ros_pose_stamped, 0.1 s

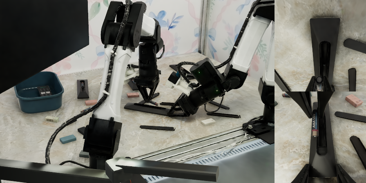R 216 -59 16, 59 52 -62, 66 -75 0, 43. L 276 7 54, -2 -3 -100, 65 -76 1, 9. Camera -829 658 639, 80 -44 -40, -48 -88 1
right_pose: {position: {x: 0.2160, y: -0.0592, z: 0.0159}, orientation: {x: -0.841, y: -0.317, z: -0.410, w: 0.154}}
right_gripper: {position: 0.0431}
left_pose: {position: {x: 0.2759, y: 0.0071, z: 0.0535}, orientation: {x: 0.938, y: 0.347, z: -0.014, w: 0.011}}
left_gripper: {position: 0.0091}

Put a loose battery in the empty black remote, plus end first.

right_pose: {position: {x: 0.2161, y: -0.0594, z: 0.0160}, orientation: {x: -0.841, y: -0.316, z: -0.411, w: 0.155}}
right_gripper: {position: 0.0319}
left_pose: {position: {x: 0.2836, y: -0.0029, z: 0.0537}, orientation: {x: 0.933, y: 0.358, z: -0.002, w: 0.025}}
left_gripper: {position: 0.0000}
